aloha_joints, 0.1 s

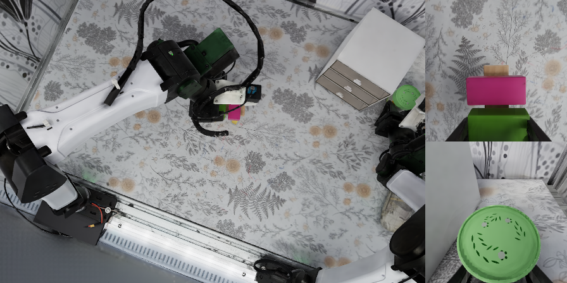R joints -19 127 60 41 -19 -8, 530 -426 25, 91 4 -41, 4 -100 -2, 52. L joints -34 111 95 -59 15 39, 337 32 130, 9 -34 -94, -96 -26 0, 60. Camera 159 -21 768, 14 6 -99, 35 -94 0
[-0.593, 1.933, 1.653, -1.025, 0.262, 0.679, 0.64, -0.324, 2.218, 1.047, 0.712, -0.332, -0.142, 0.56]

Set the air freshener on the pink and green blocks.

[-0.593, 1.935, 1.640, -1.014, 0.259, 0.680, 0.51, -0.323, 2.137, 1.047, 0.674, -0.330, -0.144, 0.41]
